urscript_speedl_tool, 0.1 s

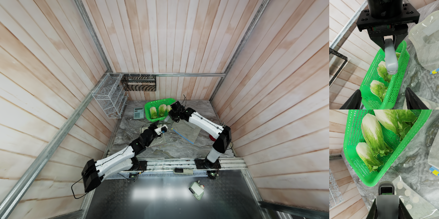R 54 669 482, -37 77 52, 62 62 -49, 24. L -32 644 376, 47 17 86, 55 71 -44, 59. Camera 886, 0 77 63, 100 0 0

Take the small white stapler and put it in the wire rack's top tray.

speedl(in_tool([0.004, -0.001, 0.003, 0.00, 0.00, 0.00]), a=5) # right
rq_move(206) # right
speedl(in_tool([0.000, 0.000, 0.000, 0.00, 0.00, 0.00]), a=5) # left
rq_move(90) # left
